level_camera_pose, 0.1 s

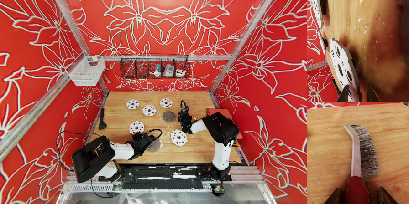R 273 777 492, 23 53 81, 97 -4 -25, 57. L -129 765 308, -20 58 79, 10 81 -57, 23. Camera 791, -1 76 64, 100 1 0
R568694373523553581597496475057 L468691327480558579510581443023

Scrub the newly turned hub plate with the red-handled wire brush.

R568693375523551583597498474056 L469691327482558579512581443018
